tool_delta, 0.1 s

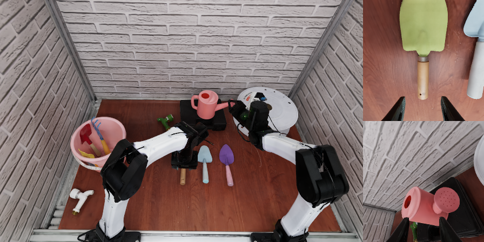R 244 670 640, -30 25 92, 65 76 0, 37. L 24 801 394, 0 100 -1, 100 0 -4, 45. Camera 885, 1 78 63, 100 -2 0

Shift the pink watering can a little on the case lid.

R496501502498503502501 L499501502501499500501
